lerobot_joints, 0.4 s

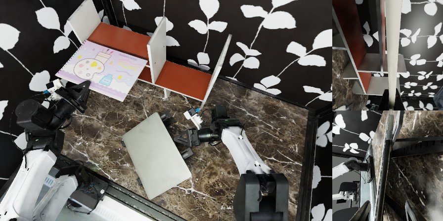R joints 27 128 93 -54 -68 -21, 313 14 102, -38 83 -40, 48 -19 -86, 48. L joints 34 49 25 22 41 -90, 310 375 278, 99 -14 -3, 4 2 100, 6. Camera 134 -8 783, 36 16 -92, 41 -91 0
{"right_j1.pos": 26.9, "right_j2.pos": 128.4, "right_j3.pos": 92.5, "right_j4.pos": -54.4, "right_j5.pos": -67.5, "right_j6.pos": -21.0, "right_grip.pos": 49, "left_j1.pos": 33.9, "left_j2.pos": 49.4, "left_j3.pos": 25.0, "left_j4.pos": 21.7, "left_j5.pos": 41.5, "left_j6.pos": -89.7, "left_grip.pos": 6}

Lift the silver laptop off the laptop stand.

{"right_j1.pos": 33.4, "right_j2.pos": 126.2, "right_j3.pos": 85.3, "right_j4.pos": -34.3, "right_j5.pos": -66.5, "right_j6.pos": 5.4, "right_grip.pos": 50, "left_j1.pos": 23.8, "left_j2.pos": 71.1, "left_j3.pos": 35.0, "left_j4.pos": 35.5, "left_j5.pos": 29.9, "left_j6.pos": -90.0, "left_grip.pos": 0}
